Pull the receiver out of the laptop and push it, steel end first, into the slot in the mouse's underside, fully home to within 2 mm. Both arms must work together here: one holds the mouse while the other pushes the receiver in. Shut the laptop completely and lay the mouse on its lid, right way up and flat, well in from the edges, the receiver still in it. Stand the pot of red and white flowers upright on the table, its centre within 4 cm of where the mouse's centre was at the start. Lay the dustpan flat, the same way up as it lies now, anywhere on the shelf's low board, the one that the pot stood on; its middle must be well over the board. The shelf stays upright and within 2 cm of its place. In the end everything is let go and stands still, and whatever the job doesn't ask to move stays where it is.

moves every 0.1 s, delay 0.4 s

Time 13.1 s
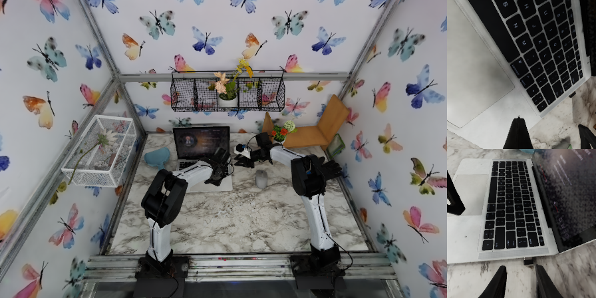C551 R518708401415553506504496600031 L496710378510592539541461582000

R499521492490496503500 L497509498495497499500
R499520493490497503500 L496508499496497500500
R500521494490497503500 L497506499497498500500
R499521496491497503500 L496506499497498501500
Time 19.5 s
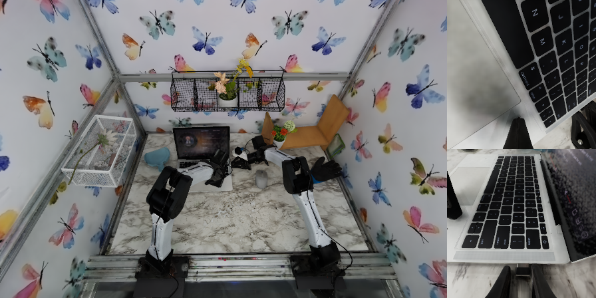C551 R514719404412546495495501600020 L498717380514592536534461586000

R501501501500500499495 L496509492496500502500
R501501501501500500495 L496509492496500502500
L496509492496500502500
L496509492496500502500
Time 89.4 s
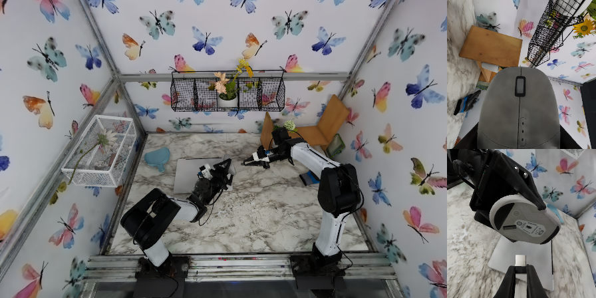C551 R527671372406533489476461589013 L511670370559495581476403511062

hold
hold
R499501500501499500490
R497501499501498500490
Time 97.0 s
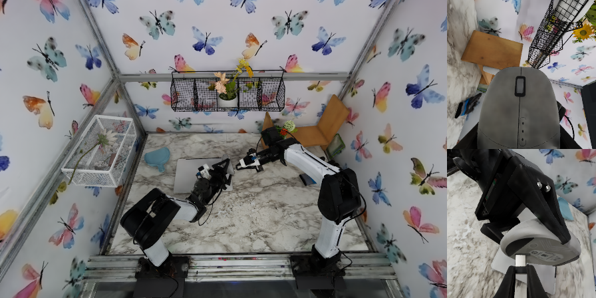C551 R518671366414549490467459585013 L510671371557496582477403511062

R506495504496496509490 L500498501
R506496504497498508490
R506497504498499506490
R505497504498500505490
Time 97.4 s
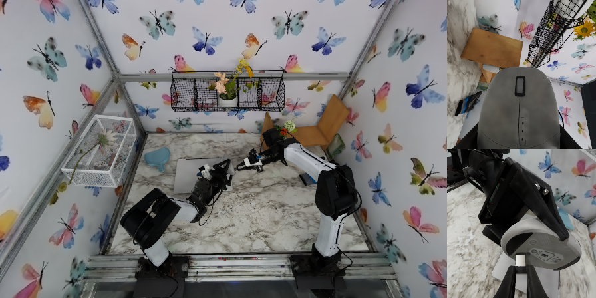C551 R519672366410540483466459585013 L511670370558495581476403511062

R505498504498500504490 L499501501
R505498504498500504490 L498502501
R504499503499500503490 L498503501
R504500503 L498504501
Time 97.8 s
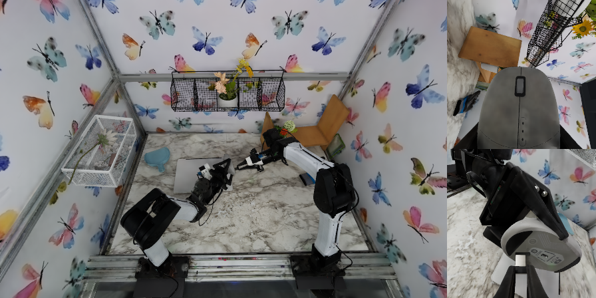C551 R519671366409536480466459585013 L511670370559494581476403510062

R504502504 L496504502
R505503505 L493505504498497501490
R504503505 L493505504498497501490
R503503504 L494505503498497501490
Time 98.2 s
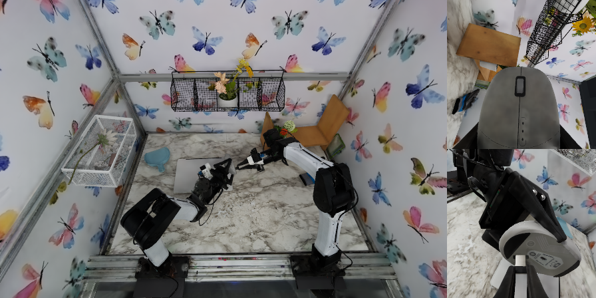C551 R519670366407531478466459585013 L512669370560493580476404510062

R503503504 L495505502498497501490
R503502504 L496504502
R502502503 L496504501
R501501502 L497503501
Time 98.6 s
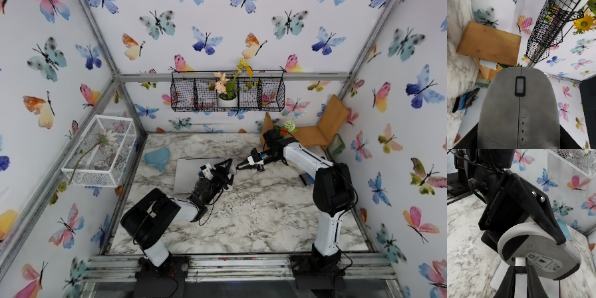C551 R519670366407530477466459585013 L512669369561493579476403510062

L498502500
L498501500
hold
hold
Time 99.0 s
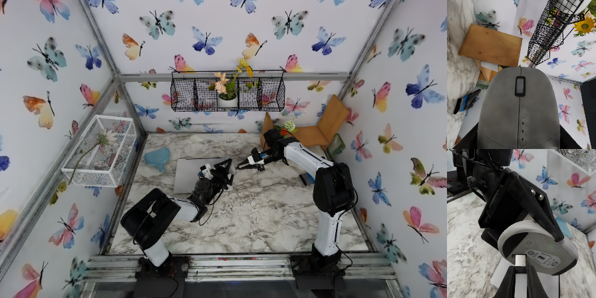C551 R520670366408531479466459585013 L512670370559495580476403511062

hold
hold
hold
hold
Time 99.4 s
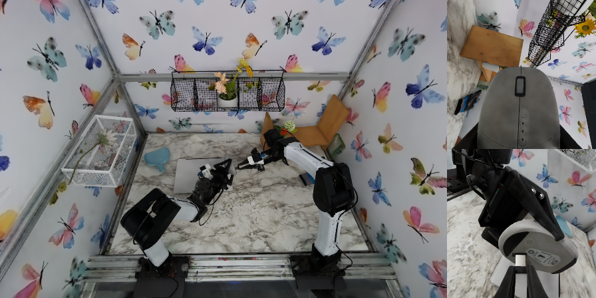C551 R520671367408532479466459585013 L511670370559495581477403511062

hold
R499500499
hold
R497501499500499501490
R496501499
R496502499
R496503500
R496505500
R496506499
R496507498
R495508497497500499490
R495508496497501497490
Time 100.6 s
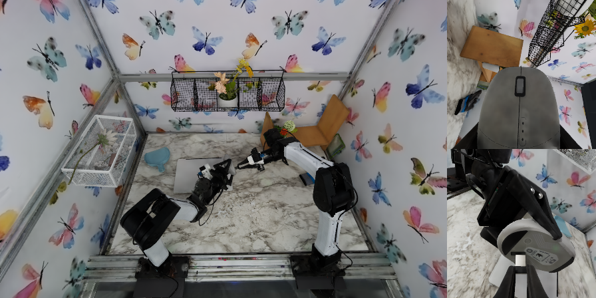C551 R520670367408532480467458584013 L511670370559495581477403511062

R494508495498502494490
R495506494500504491490
R495503493502505489490
R495498492503506488490 L501498499
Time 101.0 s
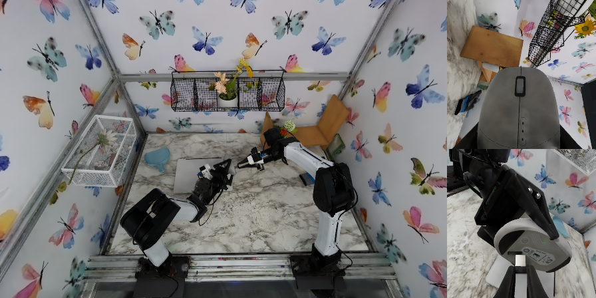C551 R519670368407532480467456584013 L511670370559495581477403511062

R494494492504506488490 L502498499
R493495492503504490490 L502498499
R494497492502503492490 L502499499
R494497492501502496490 L502499499
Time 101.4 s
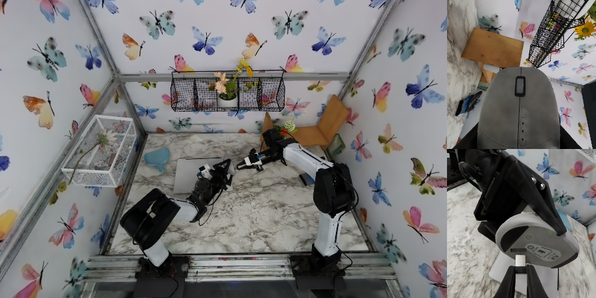C551 R519673368410539484467459585013 L511671370558496581477403512062

R494497492 L502498499
R495496492 L502498499
R495497491 L502498499
R495497491 L502498499
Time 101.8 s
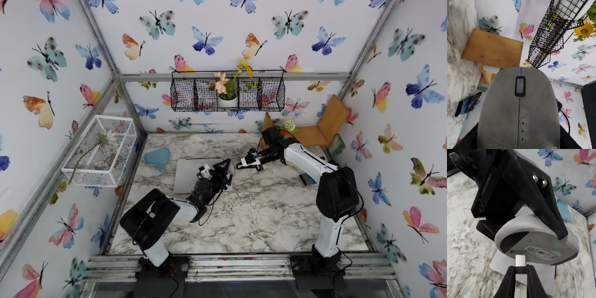C551 R518672368413549490467459585013 L510670370558496582477403512062

R495496492 L502498499
R495497493 L501498500
R495497493 L501498500
R495497493498497501490 L501498500
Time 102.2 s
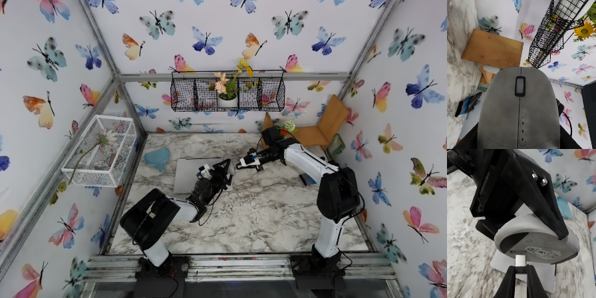C551 R518672368414550492468459585013 L510670370558496582477403512062

R496497493498497501490 L501498500
R496497494498497501490 L501498500
R496497494498497501490 L502498499
R496497494499498501490 L502498499
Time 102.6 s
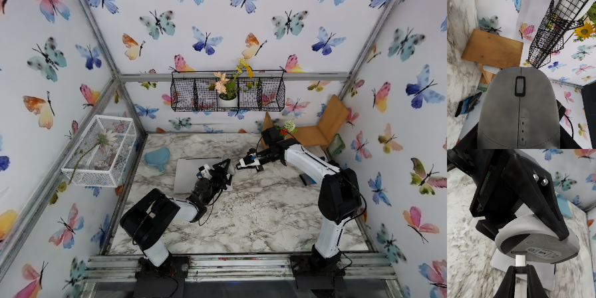C551 R518672367414551493468459585013 L510670370557496582477403512062

R496498495 L502498499
R496499496 L502498499
R496499496 L502498499
R497499496 L502499499
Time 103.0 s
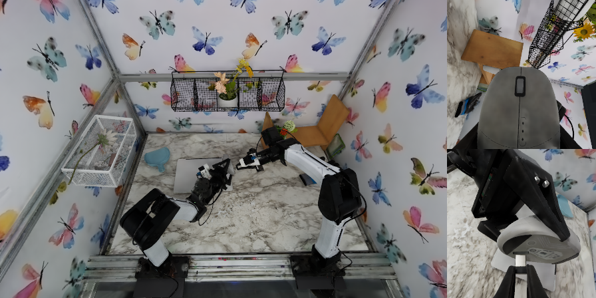C551 R518672367415552492468459585013 L510670370557496582477403512062

R497499496 L502498499
R497499496 L502498499
R497499496 L502498499
R497499496 L502499499
R497499496 L502498499
R497499496 L502498499
R497499496 L502499499
R497498496499498503490 L502498499
R498498497499497503490 L502499499
R499498497498496505490 L502498499
R501497497497495508490 L502498499
R503496498496494510490 L502498499
R504496498494493513490 L502499499
R504498500493492515490
R504499501492492516490
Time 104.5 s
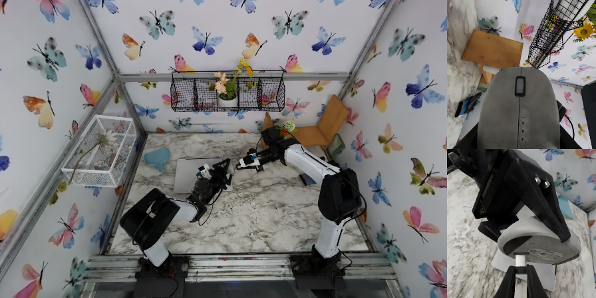C551 R518672367415551492467459585013 L510670370557496582477403511062

R503500502494494513490
R502500502495495511490
R501500502497497507490
R500502503497498505490
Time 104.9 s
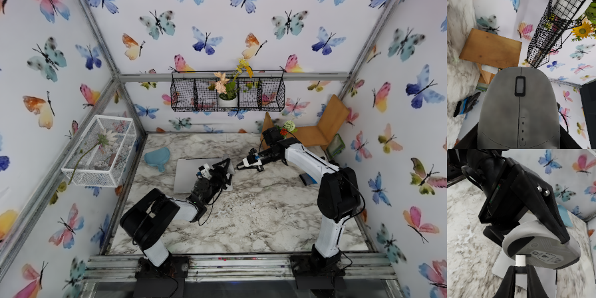C551 R519670366411543485466459584013 L510670370558495582476403511062

R499502503498499504490
R499503503498499504490
R499503503498499504490
R499503503498499503490 L501502500
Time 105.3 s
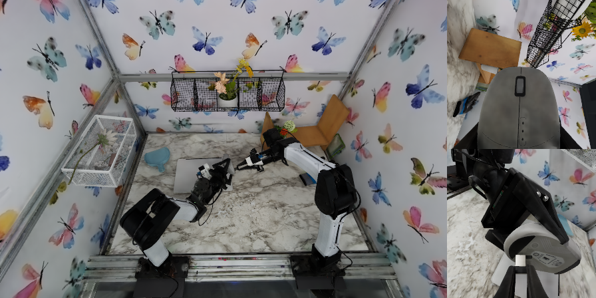C551 R519670365409535480466459584013 L510670370558495582476404511062

R499503503498499503490 L501502500
R499503503498499503490 L501502500
R499503504498499503490 L501502500
R499503504498499503490 L501502500
R499503503498499503490 L501502500
R499503503498500503490 L501502500
R499503504498500503490 L501502500
R499503504498499503490 L501502500
R499503503498499503490 L501502500
R499503503498499503490 L501502500
R499503503498499503490 L501502500
R499504504498499503490 L501502500
R499503503498499503490 L501502500
R501503505498500503490 L501502500
R503503506498500503490 L501502500
R508503509498502503490 L501502500
R512503512498503503490 L501502500
R512504512498503503490 L501503500
R514505515498504502490 L501504500
R516506517499505502490 L500504501
R516508517500505500490 L499504501
R515510517500505499490 L498504502
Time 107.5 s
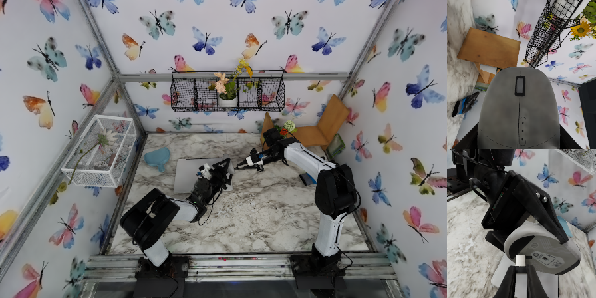C551 R519669365408534480466459585013 L510669370558494581475404510062

R515511517500505498490 L497504502
R513512516501505498490 L497503502
R511512515501504498490 L497502502
R509512514501504497490 L497501502
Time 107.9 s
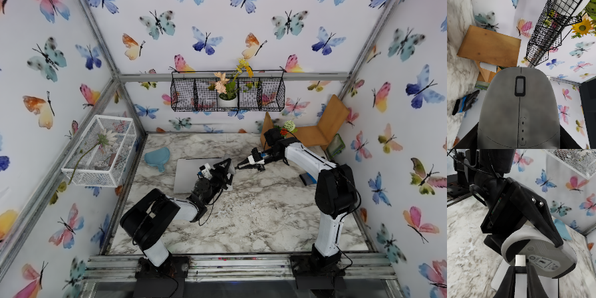C551 R519667365407530478467459585013 L511669370559494581476404511062

R507512512501503497490 L497501502
R506513512501503497490 L497501502
R506513512501503497490 L497501502
R506512512501503497490 L497501502
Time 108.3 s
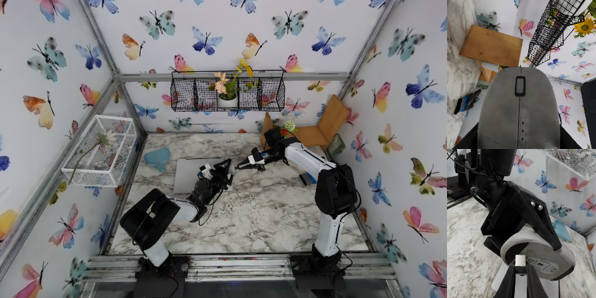C551 R519667364407529478467459585013 L511670370559495580477403511062

R506512512501503497490 L498500501
R507513512501503497490
R507513512501503497490
R507513512501503497490
R507512512501503497490
R507510511501503497490
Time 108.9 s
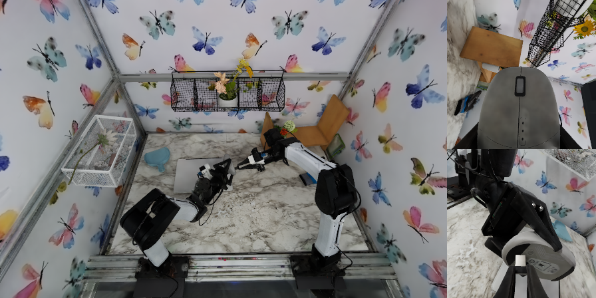C551 R519667364407529478467459585013 L511670370558495581477403511062

R507507510501503498490 L500498499
R506504508501503498490 L500497499
R504502506501502498490 L501498499
R504501505 L501498499
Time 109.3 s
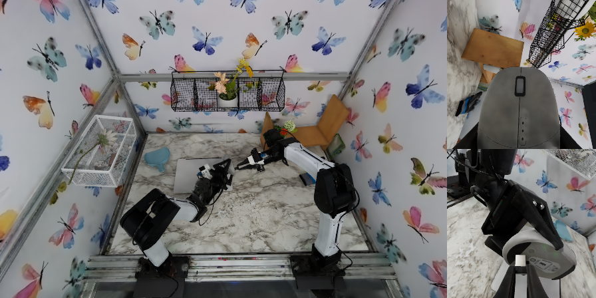C551 R519669365407529477467460585013 L511670370558496582477403512062

R503500504
R502499501
hold
hold
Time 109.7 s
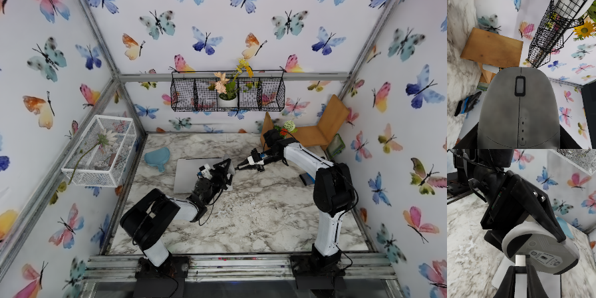C551 R520670366407531478467460585013 L511670370558495581477403511062

hold
R499499499
R498499500
R497499499501499500490
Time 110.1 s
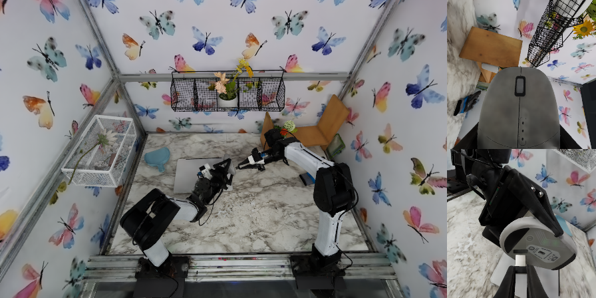C551 R520670367407532479467460585013 L511670370558495581476403511062

R496499499501498500490
R495499499
R496501499
R495503497
R495503497
R495503497
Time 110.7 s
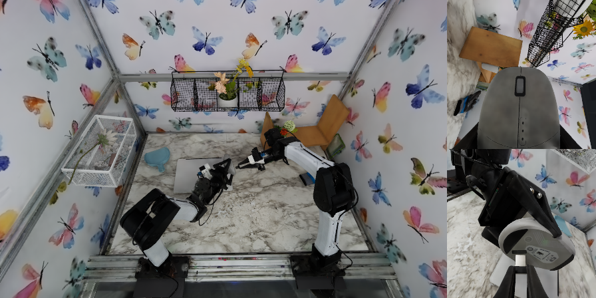C551 R520670367407532480467459585013 L511670370558495581476403511062

R495503497
R495503497
R495503497
R496503498
R498503499
R500503500
R500503500
R500503499
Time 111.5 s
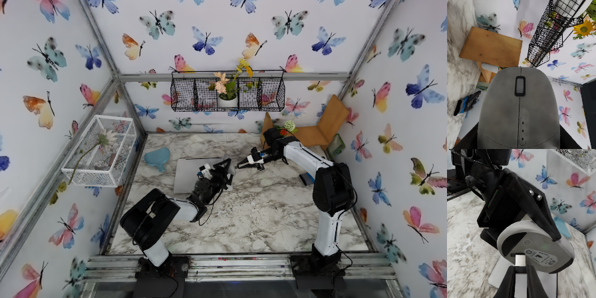C551 R519669367408532479466458584013 L511670370558495581476403511062

R500503499
R500502499
R500502499
hold
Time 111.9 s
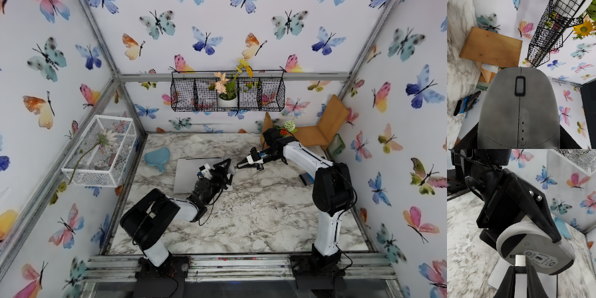C551 R519670367408532479466458584013 L511670370558495581476403511062

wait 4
R501501498
R501502498
R501502497
R501500498
R500498499
R500497500
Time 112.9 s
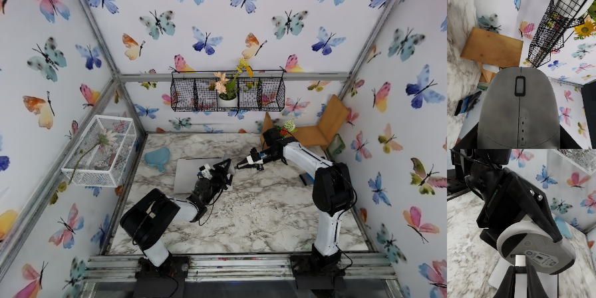C551 R519670367408532479466459585013 L511670370558496581477403512062

R500497500
R500497500
R500497500
R500496500 L500498500
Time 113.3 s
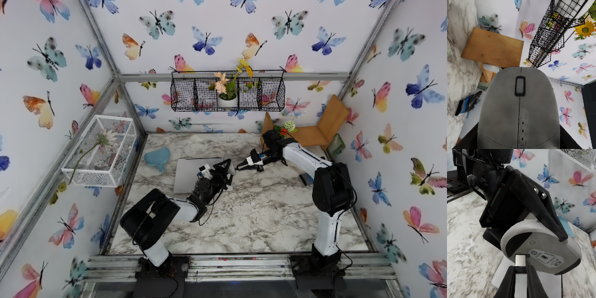C551 R519672366408532478466461585013 L511670370558496581477403512062

R500496500 L500498500
R500496500 L500498500
R500496500 L500498500
R500497501 L500498500
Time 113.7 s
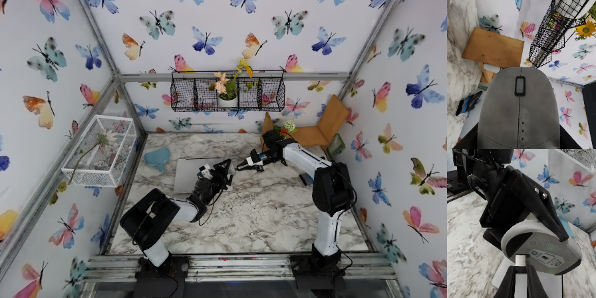C551 R519672366408532478466461585013 L511671370558496581477403512062

R500497501 L500498500
R501497501
R501498501
hold
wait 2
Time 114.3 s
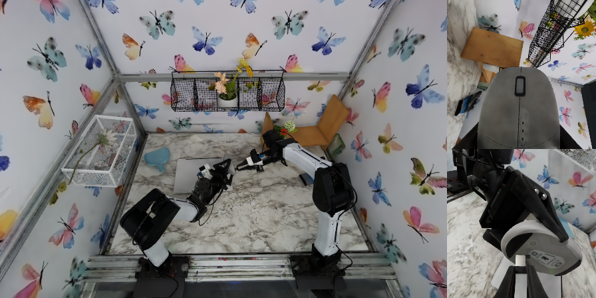C551 R519671366408532478466460585013 L511670370558496581477403512062

hold
R500500501
hold
R499500501501501498490
R498500501501501496490
R497500500502503494490
R496500500503504492490
R495500500504505490490
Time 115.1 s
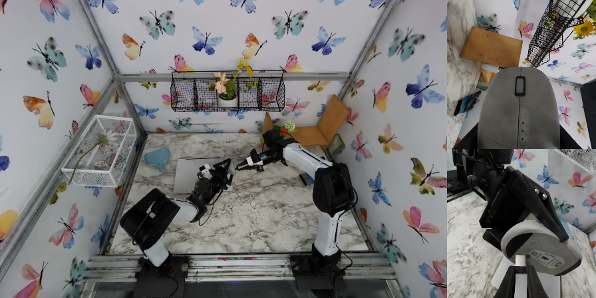C551 R519671366408532478466460585013 L511670370558495581476403511062

R495501499504505489490
R495503499503505490490
R496503500502505491490 L500502500
R497503501501505494490 L500502500
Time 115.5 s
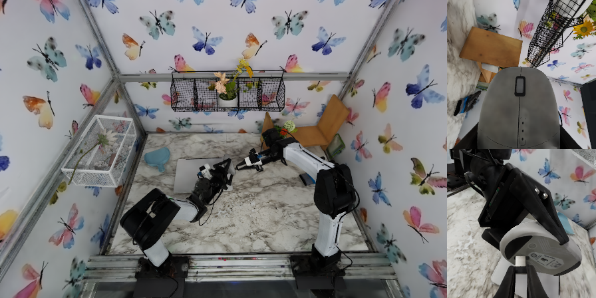C551 R518671366409538482465459584013 L511670370558495581476403511062

R498503501501504496490 L500502500
R499503501500503498490 L500502500
R499503501 L500502500
R499503501 L500502500
